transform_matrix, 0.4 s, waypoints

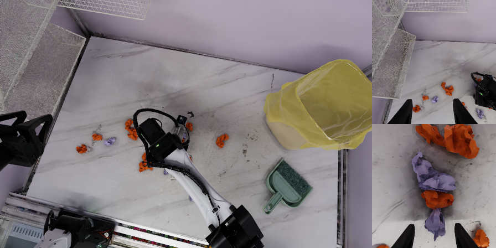R 329 69 26, 19 -3 -98, -13 -99 1, 50. L 279 321 389, 80 5 -59, 6 -100 -1, 46. Camera 234 1 770, 25 6 -97, 22 -98 0
right matrix: 0.974 -0.126 0.189 0.329 -0.122 -0.992 -0.034 0.069 0.192 0.010 -0.981 0.026; gripper: 0.050
left matrix: 0.594 0.056 0.803 0.279 0.027 -0.998 0.050 0.321 0.804 -0.008 -0.594 0.389; gripper: 0.046

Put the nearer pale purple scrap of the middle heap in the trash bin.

right matrix: 0.973 -0.126 0.193 0.330 -0.121 -0.992 -0.037 0.066 0.196 0.012 -0.981 0.019; gripper: 0.045
left matrix: 0.593 0.056 0.803 0.279 0.028 -0.998 0.049 0.321 0.805 -0.007 -0.594 0.390; gripper: 0.047
